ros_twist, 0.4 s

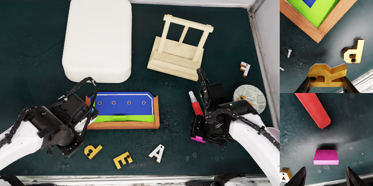R 174 -262 61, 0 0 -100, -32 -95 0, 67. L 164 160 66, 7 -5 -100, -74 -68 -2, 53. Camera -5 5 860, 38 -7 -92, -3 -100 7

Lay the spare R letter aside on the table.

right_twist: {linear: {x: 0.000, y: 0.000, z: 0.000}, angular: {x: 0.00, y: 0.00, z: 0.00}}
right_gripper: {position: 0.067}
left_twist: {linear: {x: 0.045, y: 0.134, z: -0.001}, angular: {x: 0.03, y: 0.05, z: 0.60}}
left_gripper: {position: 0.012}
